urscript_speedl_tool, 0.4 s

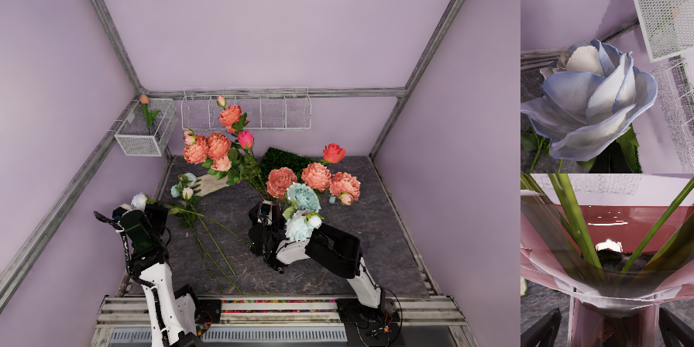R 34 748 462, 26 1 97, 97 -1 -26, 92. L -360 636 404, -22 30 93, 38 -85 37, 1. Camera 878, -1 76 65, 100 1 0

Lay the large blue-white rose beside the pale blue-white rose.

speedl(in_tool([0.003, 0.000, -0.006, 0.00, -0.03, 0.01]), a=5) # right
rq_move(0) # right
speedl(in_tool([-0.064, -0.094, 0.035, 0.38, -0.29, 0.00]), a=5) # left
rq_move(255) # left
